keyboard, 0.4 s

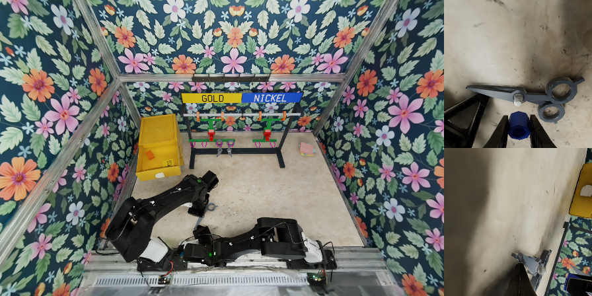R -99 875 245, -36 57 74, -27 -82 50, 0. L -95 824 303, -1 100 0, 26 0 97, 21. Camera 886, 0 77 63, 100 0 0

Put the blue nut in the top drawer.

R> d5 r18 s9 L> a2 r26 s1 e1 x10
